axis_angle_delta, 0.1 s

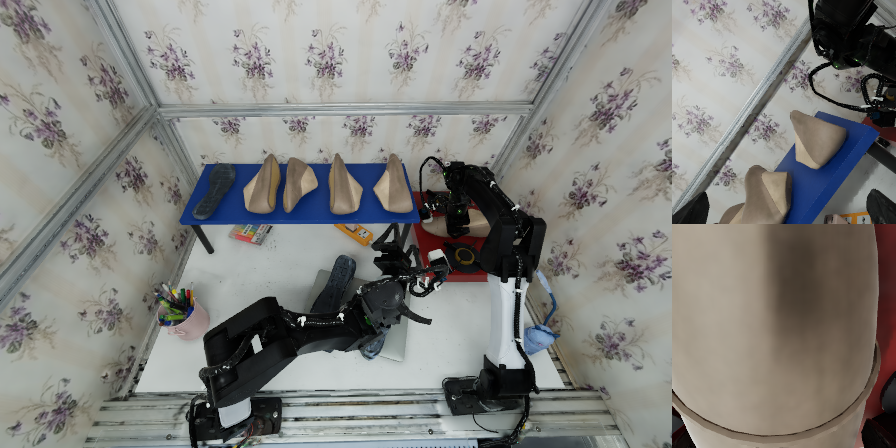R 486 -373 83, 10 -24 -96, 98 -16 14, 94. L 291 -110 284, 91 -39 16, -11 -59 -80, 94. Camera -74 83 789, 64 -6 -76, -8 -100 1

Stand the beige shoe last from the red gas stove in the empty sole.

right position: 0.0 0.0 -0.6; rotation: 0.42 0.85 0.31 0.7; gripper: 9.5
left position: -2.3 -0.8 -0.7; rotation: -0.50 -0.49 0.71 4.0; gripper: 9.5
